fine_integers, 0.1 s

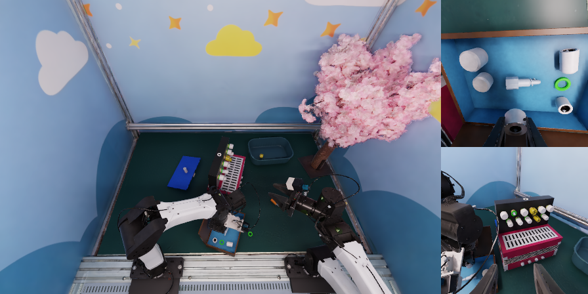R 209 -144 253, 57 81 -15, 82 -58 2, 40. L 156 50 61, 8 -6 -99, -94 34 -10, 23. Camera -131 65 903, 65 -1 -76, -1 -100 1
20935,-14418,25298,-17811,-9433,-15514,4022,15551,5041,6139,-17813,25411,-1474,2325

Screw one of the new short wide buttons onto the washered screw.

18988,-12043,26810,-16104,-9357,-16018,4046,14947,4227,6960,-19149,25306,-1220,0
